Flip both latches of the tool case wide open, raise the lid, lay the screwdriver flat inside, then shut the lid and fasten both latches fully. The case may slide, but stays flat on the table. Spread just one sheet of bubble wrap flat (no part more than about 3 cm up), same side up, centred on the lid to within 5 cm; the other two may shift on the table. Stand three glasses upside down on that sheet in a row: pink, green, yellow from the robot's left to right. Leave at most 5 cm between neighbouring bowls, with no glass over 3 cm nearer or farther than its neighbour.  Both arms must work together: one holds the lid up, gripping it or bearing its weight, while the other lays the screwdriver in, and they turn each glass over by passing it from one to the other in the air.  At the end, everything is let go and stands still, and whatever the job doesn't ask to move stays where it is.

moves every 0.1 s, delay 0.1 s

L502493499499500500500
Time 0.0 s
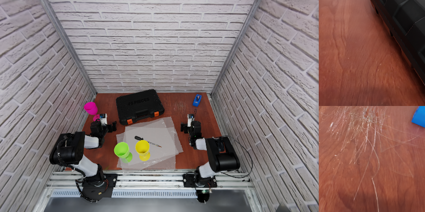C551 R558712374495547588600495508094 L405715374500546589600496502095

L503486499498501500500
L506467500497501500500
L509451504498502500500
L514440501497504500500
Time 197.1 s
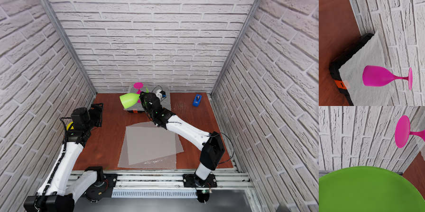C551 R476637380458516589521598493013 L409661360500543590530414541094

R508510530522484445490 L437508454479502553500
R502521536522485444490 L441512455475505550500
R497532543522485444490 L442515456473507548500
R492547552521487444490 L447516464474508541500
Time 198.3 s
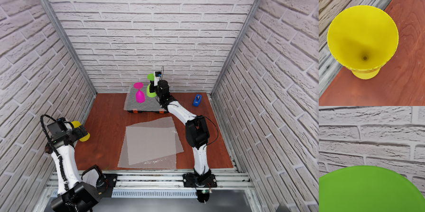C551 R487647421457504590589515542013 L373681332463574557582497558094

R485555524501495487490 L487486506506496507500
R486549519498495489490 L487486506506496507500
R488545515497495490490 L487486506506496507500
R490540510496496491490 L489487506506496506500
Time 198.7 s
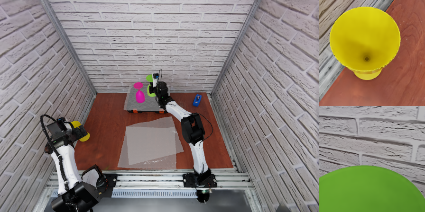C551 R485654427456501590590505544013 L372681332462573557582498558094

R491538508495496492490 L491489505505497505500
R491539507494496492490 L494491504504498503500
R491541507494496492490 L497494502503498501500
R491543507493496492490 L499497501
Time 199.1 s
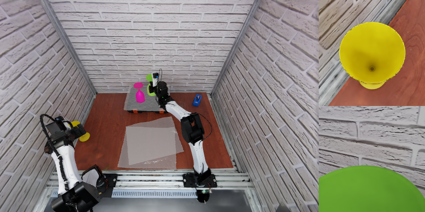C551 R485653428456499590590503544013 L370678333457569558580500559094

R491544507493496492490
R492542506493497493490
R495533504493498494490
R497518501496498497490
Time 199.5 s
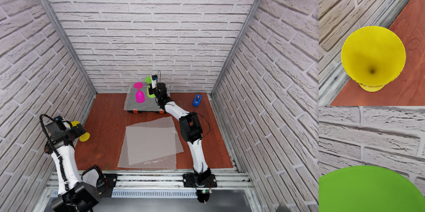C551 R483661430453505588588501547013 L369678333456568559580499560094

R500503500
R500496499
R501495500
R501496500
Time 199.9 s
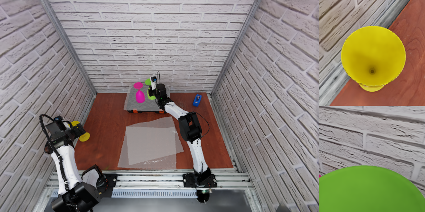C551 R483665430452509587588500548013 L369678333456568558580499560094

R500496500
R500496499
R500496499
R500496500
R500496500
R500496500
R500496499
R500496500
R500496500
R500497500
R500497500
R500498499
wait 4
R501501500 L496502505
R501504500 L493505510
R500510500 L487511520501500501500
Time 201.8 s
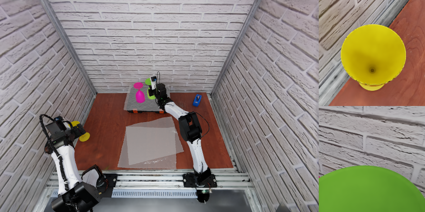C551 R483664430452507587588500548013 L369678333457569558580499560094

R500517500 L482515527
R500525500 L479520531503500502500
R500535499 L479523531503500502500
R500538500497500498490 L479524530503500502500
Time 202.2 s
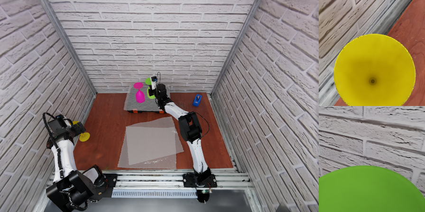C551 R483663430452504588588500548013 L364685339458571557580499560094

R500539500497500498490 L480523529503500503500
R499538501496500498490 L483519525503500503500
R499540501496500498490 L486516521503500503500
R499540502495500497490 L492508514503500503500
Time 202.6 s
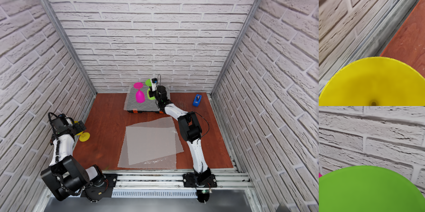C551 R483666429452503588588500548013 L359693347458571557580499560094

R499540502495500497490 L496504508503500502500
R499536501495500497490 L499502504
R500534501495500497490 L500503503
R499532501495500497490 L501505502
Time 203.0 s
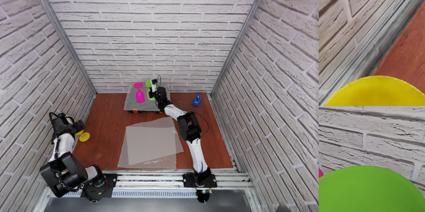C551 R483668429452502588588500548013 L357693349457569558580499560094

R499532501495500497490 L501506502
R499532501494500497490 L501505501
R500532501494500497490 L501503501
R500530501494500497490 L501502501
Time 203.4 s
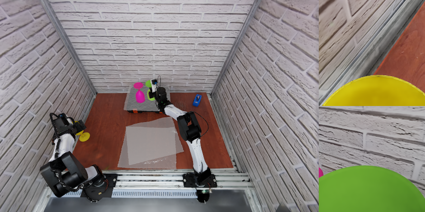C551 R483668429452502588588500548013 L357694349457569559580499561094

R500522500496500498490 L501502501
R500510500
R500504500
R500504499
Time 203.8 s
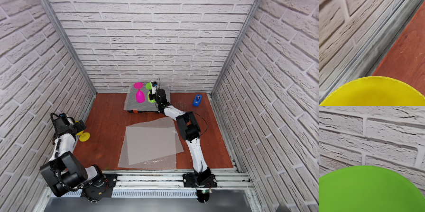C551 R483675430452506588588500548013 L357694349457568559580499560094

R500504499
R500504500
R500504500
R500504500
R500504500
R500504500
R500504500
R500504500
R500504500
R500504500
R500503500
R500504500
R500504500
R500503500
R500503500499500499540 L500500500500500500481
R500503500499500499540 L500500500500500500481
R500502500499500500538 L500500500500500500490
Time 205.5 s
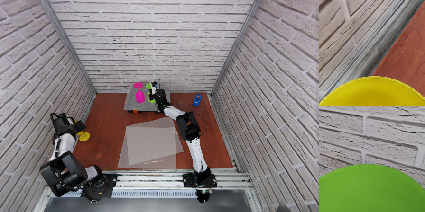C551 R483676430452508587588500548036 L357694349457568559580499560082

R500494500502500501510
R500489500503500502505
R500488500504500502500
R500488500504500502500 L500500499500500500507
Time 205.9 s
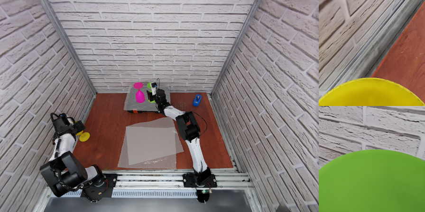C551 R483679429452511587588500548059 L357694349457568559580499560079

R500489500504500502500
R500491500503500501500
R500493500
R500495500
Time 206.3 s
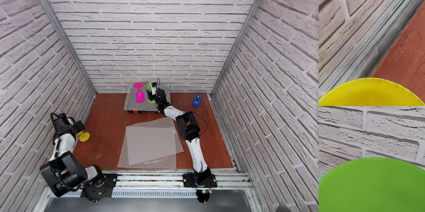C551 R483677430452508587588500548059 L357694349457568559580499560079

R500496500
R500497500
R500497500
R500497500
R500497500
R500497500
R500497500
R500497500
R500497500
R500497500
R500497500
R500497500
R500497500
R500497500
R500497500
R500497500
R500497500
R500497500
R500497500
R500497500
R500497500
R500497500
R502491496501500501526 L501495499499500500500
R504486492503500502526 L502490498498500499500
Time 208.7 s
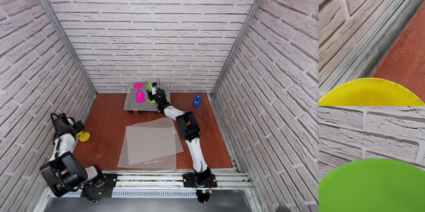C551 R483677430452508587588500548065 L357694349457568559580499560079

R511483478503500502514 L502474498
R518484466504500502500 L501459500500499499500
R522488457503500503500 L506447512508497497500
R523490455503500504500 L513444522515496495500
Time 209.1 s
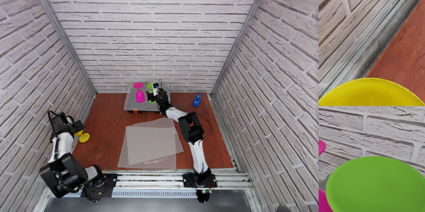C551 R487674423452508588588500548084 L358689348459572556579498561079

R518490452497502510500 L534453535522496487500
R513489451492503516500 L549460543528495480500
R502483445483505527500 L564461547532495473500
R492481439477507536500 L570457548535495468500
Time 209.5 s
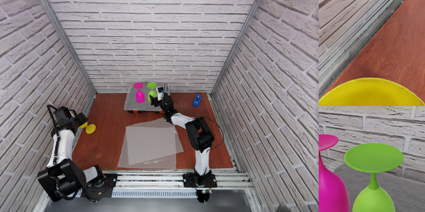C551 R494669408453507588588508546084 L371680357466567566577479560079

R485486437470509543500 L574454543534496464500
R484495440464511546500 L577455537532497460500
R484504448461513546500 L581456528529499456500
R484510453459515545500 L584456522526500453500
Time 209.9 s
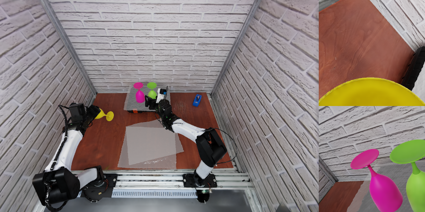C551 R486655387453507588576553537084 L396671368487555582563440550079

R484508456460517545500 L584455513522502451500
R485498457463518545500 L583453507519504450500
R491489458468519542500 L575454500515505453500
R497486459472518539500 L570456496512506455500
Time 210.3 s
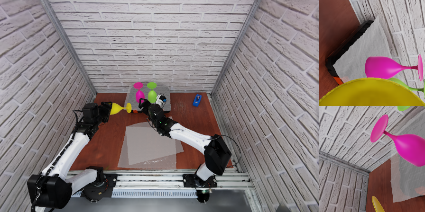C551 R478651371455519587546589504084 L425664371513542590532413537079

R503491465477516531500 L559460493510506461500
R506497471481513524500 L551463492508506466500
R506505482487510514500 L536468494507505474500
R505508490492507506500 L525470496507504481500
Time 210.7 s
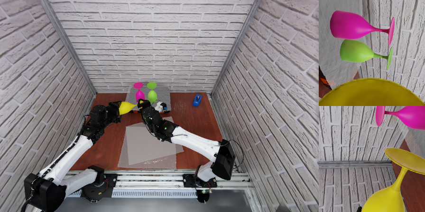C551 R476644359457523588514597482084 L444658367532532589503406533079

R503510496495505502500 L514475499507502487500
R502508499497503500500 L509477501507501492500
R501506499498502500500 L506479502507501494500
R500505499 L505480502507501495500
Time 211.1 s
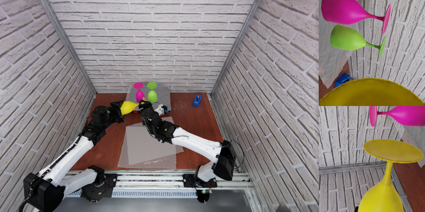C551 R477645358460525588509597477084 L447657366536529589494406533079

R500505499 L505479502507501496500
R500505499 L505480502507501496500
R500504499 L504481502507501497500
R500504500 L503484502506501497500
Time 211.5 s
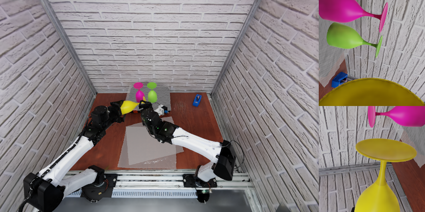C551 R477645358460526588509597476084 L448656366537527589492406532079

R500503500 L502488501504500498500
R499503500 L501493501
R499503500 L500496500
R499503500 L499497500
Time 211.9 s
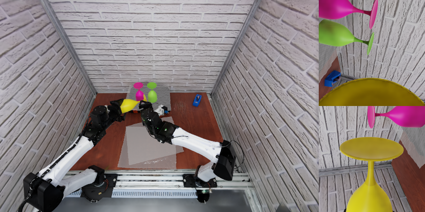C551 R478645357461526588509597476084 L449652367538522590490404527079

R499503500 L499498500
R499503500 L499498500
R499503500
R499503500
R499503501
R499503501
R499503501
R499503500
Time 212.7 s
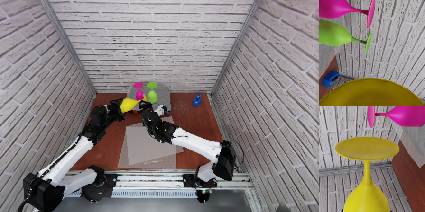C551 R478645357461526588509597476084 L449651367538521590490404527079

R499503501
R499503500 L500502500
R499502500
R500502500
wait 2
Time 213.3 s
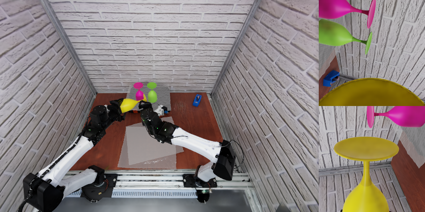C551 R477646357461526588509597476084 L449651367538521590490404527079

hold
hold
R498501505499498500475
R495502509499496502475
R492502520498495503486
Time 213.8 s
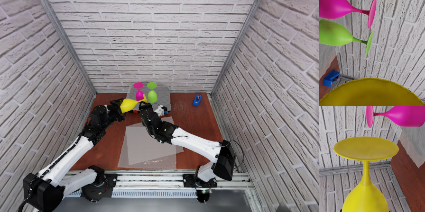C551 R477646357460527588510596475067 L449652367538522590490404527079

R490500529498494505500
R488499535499495505500
R484494535501496505500
R481490532503496505500
